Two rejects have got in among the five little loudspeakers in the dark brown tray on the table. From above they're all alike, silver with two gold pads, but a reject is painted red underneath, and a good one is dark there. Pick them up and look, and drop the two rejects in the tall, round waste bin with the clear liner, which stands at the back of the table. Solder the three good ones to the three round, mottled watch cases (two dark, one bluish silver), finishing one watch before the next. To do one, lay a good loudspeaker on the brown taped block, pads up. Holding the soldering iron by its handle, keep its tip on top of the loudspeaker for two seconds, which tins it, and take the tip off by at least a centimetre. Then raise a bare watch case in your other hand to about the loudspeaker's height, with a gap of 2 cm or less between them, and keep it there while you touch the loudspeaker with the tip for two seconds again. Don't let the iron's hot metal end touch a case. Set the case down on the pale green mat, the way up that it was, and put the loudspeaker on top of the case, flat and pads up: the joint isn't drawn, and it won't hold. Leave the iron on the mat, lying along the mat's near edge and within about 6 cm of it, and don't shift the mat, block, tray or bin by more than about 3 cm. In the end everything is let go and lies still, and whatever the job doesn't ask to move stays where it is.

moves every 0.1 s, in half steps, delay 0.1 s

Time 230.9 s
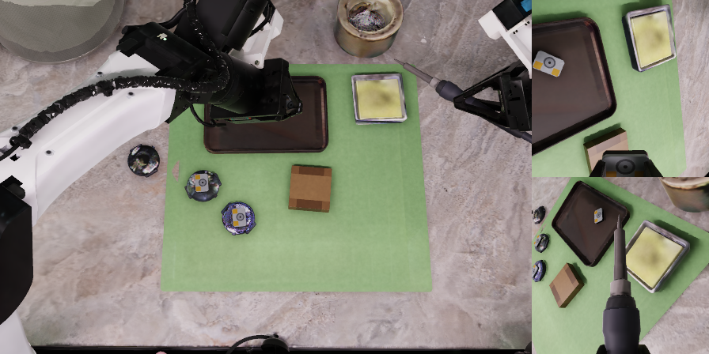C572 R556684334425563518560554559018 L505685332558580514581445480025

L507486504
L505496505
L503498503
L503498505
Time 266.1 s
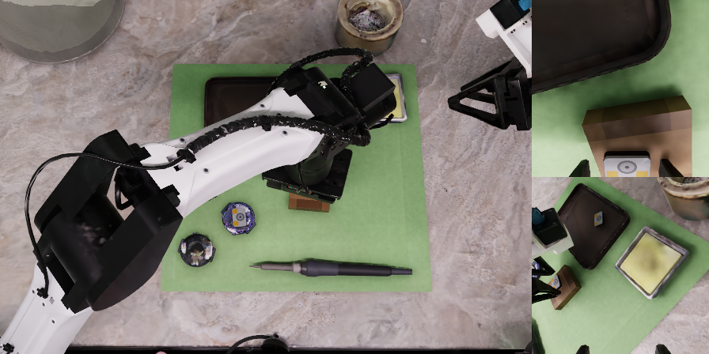C572 R556684335425563519559552562039 L509710312498600500596502472045

R504500493492504500500
R504500493492502500500
R503500495494502502500
hold
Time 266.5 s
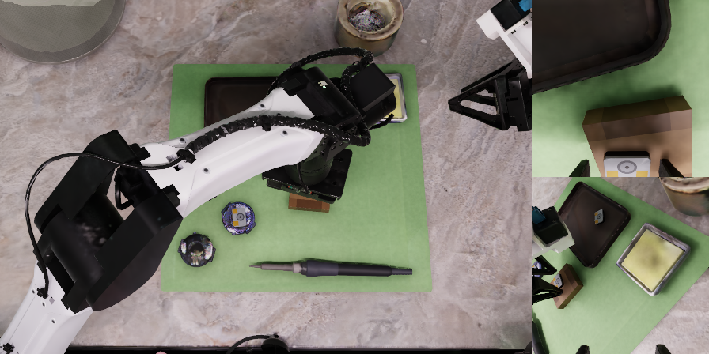C572 R556684334425563519559553560039 L509710312498600500596502472045

hold
hold
hold
hold
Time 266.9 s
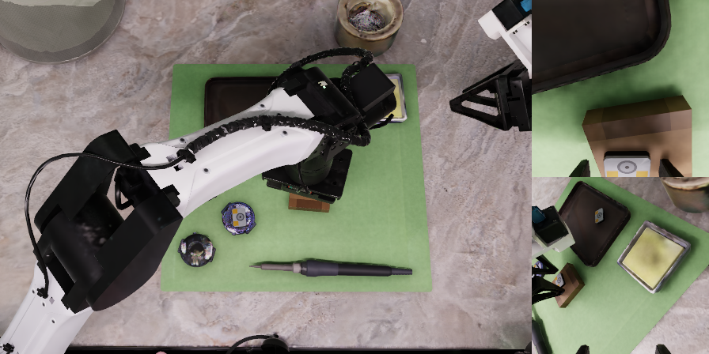C572 R556684334425563518560554559039 L509710312498600500596502472045

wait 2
L500502500500500500474
L500500500500500500474
L496500501501500502486
L493500498501500502494
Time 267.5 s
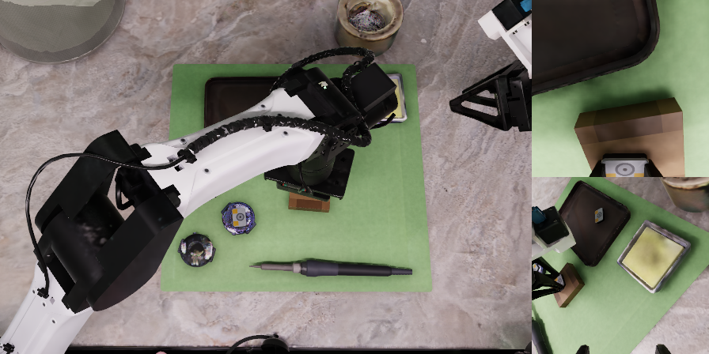C572 R556684334425563518560554559039 L510710312500600500596500472025

L493500498501500502494
L493500498501500502494
L496486499502500499504
L499472502503500497500
L503452503508500492500
L508432508511500487500
L486424495510508489500
L467414484510514489500
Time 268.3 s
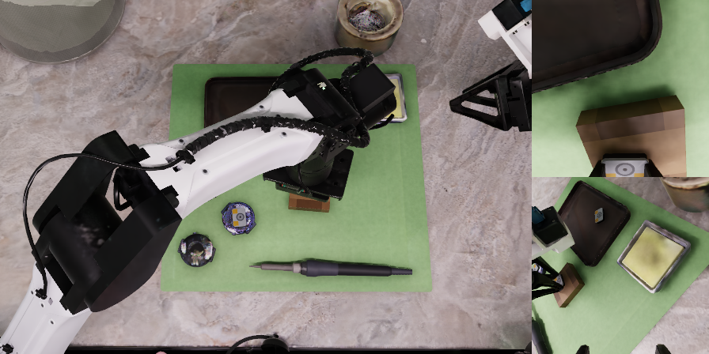C572 R556684334425563518560554559039 L509710312500600500596500471025

L445422471508520492500
L440436469508524492500
L436450472508526492500
L435462474506526492500
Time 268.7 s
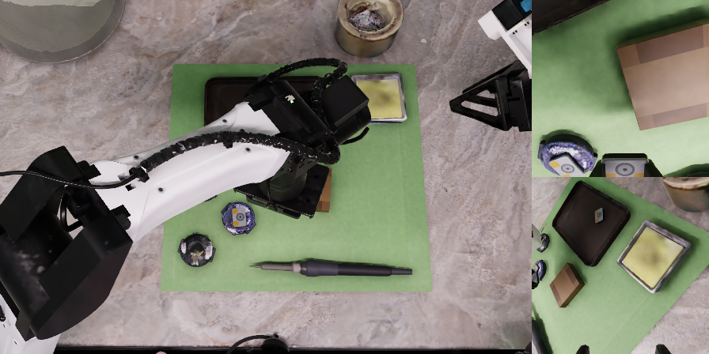C572 R556684334425563518560554559039 L501705306499600499594501465025

L436464476508526492500
L439462475508528490500
L439462475508528490500
L442466476508528490500
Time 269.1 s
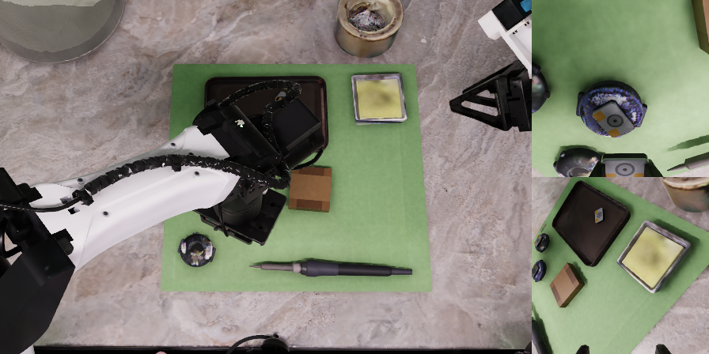C572 R556684334425563518560554559039 L486704297496600497588502452025

L452468482508524490500
L461480488508522492500
L471488493510520489500
L476494496508516492500
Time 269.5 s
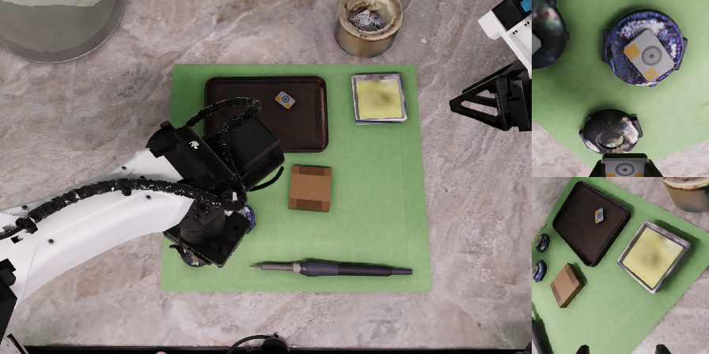C572 R556684334424563518560555559039 L475704292496600496582501443025

L486490504510512491500
L501490512510508489500
L509492516511506489500
L509492516510504489500
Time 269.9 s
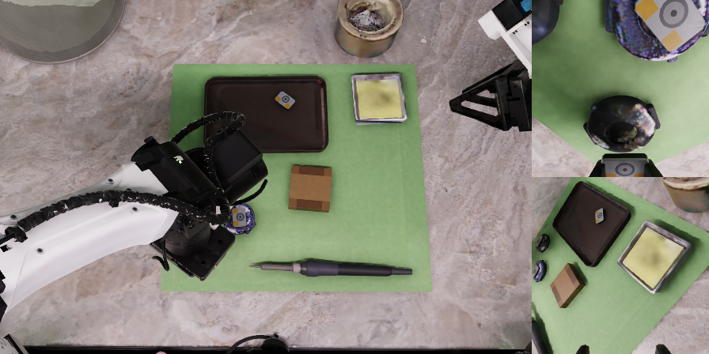C572 R556684334424563518559555559039 L471708289495600496579501439025

L510494516510504489500
L510494516510502489500
L510496514508502492500
L510496514508502492500
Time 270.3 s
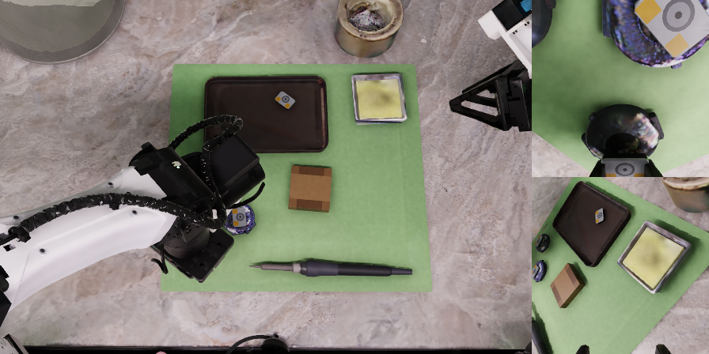C572 R556684334424563518559555559039 L471710289496600497578501438025

L510492516508502492500
L508490514507502494500
L507488512507502494500
L507486512505500495500
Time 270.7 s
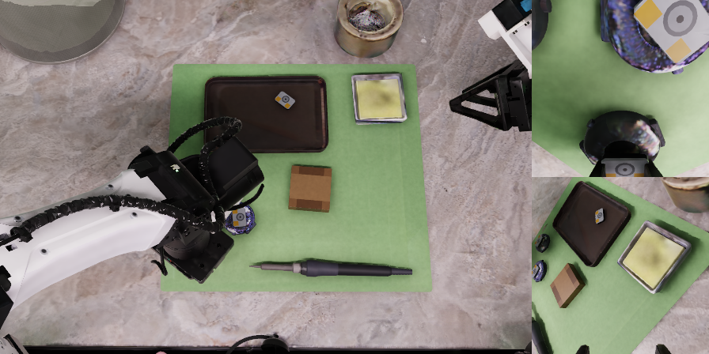C572 R556684334424563518559555559039 L472711289497600498578501438025

L507486512505500495500
L507486512505500495500
L507486512505500495500
L507486511505500495500
L507488511505500495500
L508488508505500495500
L508488506
